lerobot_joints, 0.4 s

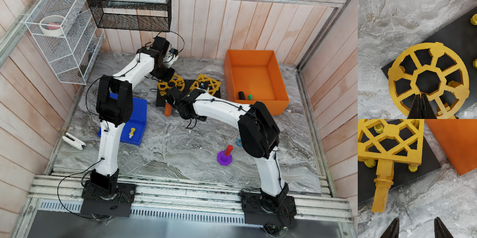R joints 52 122 96 -55 42 68, 359 -35 94, 59 -33 -74, -38 -92 11, 42. L joints -16 129 114 -48 6 11, 520 129 105, 40 -22 -89, -49 -87 -1, 0. Camera -186 33 894, 52 3 -85, 7 -100 1
{"right_j1.pos": 52.3, "right_j2.pos": 122.3, "right_j3.pos": 96.0, "right_j4.pos": -54.9, "right_j5.pos": 42.3, "right_j6.pos": 67.9, "right_grip.pos": 47, "left_j1.pos": -16.3, "left_j2.pos": 129.2, "left_j3.pos": 113.8, "left_j4.pos": -48.0, "left_j5.pos": 6.4, "left_j6.pos": 11.1, "left_grip.pos": 0}

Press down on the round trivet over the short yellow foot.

{"right_j1.pos": 51.6, "right_j2.pos": 120.4, "right_j3.pos": 91.7, "right_j4.pos": -49.4, "right_j5.pos": 43.4, "right_j6.pos": 72.7, "right_grip.pos": 45, "left_j1.pos": -21.3, "left_j2.pos": 137.5, "left_j3.pos": 120.1, "left_j4.pos": -39.9, "left_j5.pos": 1.0, "left_j6.pos": 0.1, "left_grip.pos": 0}
